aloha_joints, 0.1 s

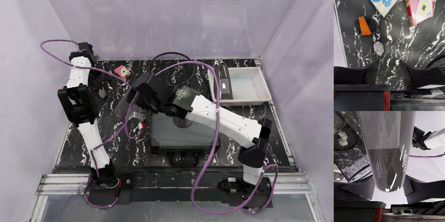R joints 65 111 119 -47 22 -112, 305 140 326, 64 50 -58, -4 78 63, 77. L joints 14 130 122 -62 4 -6, 481 411 97, 35 2 -94, 31 -94 10, 66. Camera -124 31 855, 50 3 -86, 3 -100 -2
[0.248, 2.269, 2.127, -1.076, 0.063, -0.101, 0.72, 1.140, 1.931, 2.075, -0.819, 0.380, -1.957, 0.84]

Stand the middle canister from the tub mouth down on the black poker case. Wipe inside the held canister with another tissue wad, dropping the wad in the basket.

[0.280, 2.369, 2.237, -1.182, -0.028, -0.099, 0.72, 1.226, 1.914, 2.121, -0.973, 0.579, -1.975, 0.39]
